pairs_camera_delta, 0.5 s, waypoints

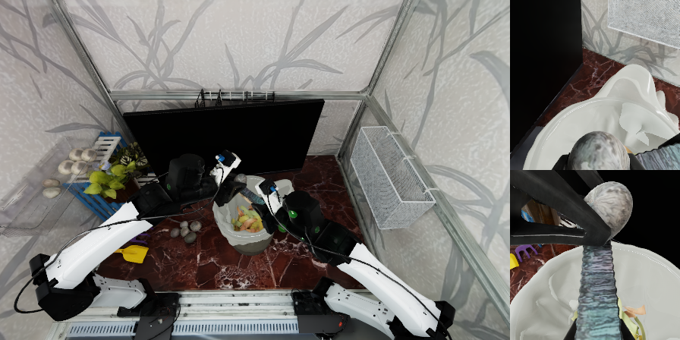R 9 103 636, -68 -24 70, 68 -55 48, 23. L -50 36 638, 74 -12 66, 57 62 -53, 38. Camera 894, 0 -65 -76

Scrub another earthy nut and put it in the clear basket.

R: position x=+1 y=+3 z=+4 rotation rx=-1.1 ry=+0.4 rz=-0.7 grip=-23 | L: position x=-15 y=-16 z=-34 rotation rx=-0.7 ry=-2.4 rz=+1.8 grip=-38
